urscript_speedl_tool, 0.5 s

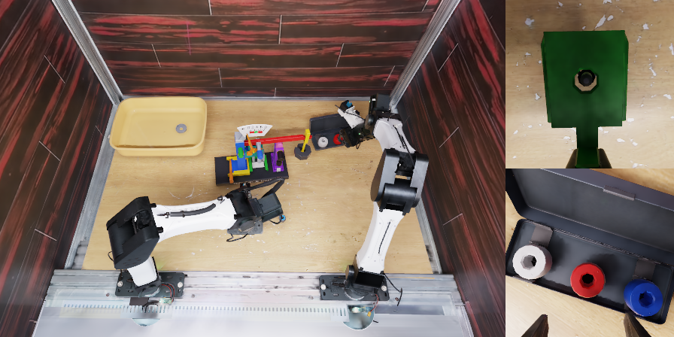R 333 908 643, -24 87 44, 87 0 49, 56. L -30 909 310, -1 97 25, 100 1 0, 14. Camera 981, -1 87 49, 100 1 0

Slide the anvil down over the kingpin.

speedl(in_tool([0.000, 0.000, 0.000, 0.00, 0.00, 0.00]), a=5) # right
rq_move(106) # right
speedl(in_tool([-0.008, 0.001, 0.024, 0.00, 0.00, 0.00]), a=5) # left
rq_move(229) # left
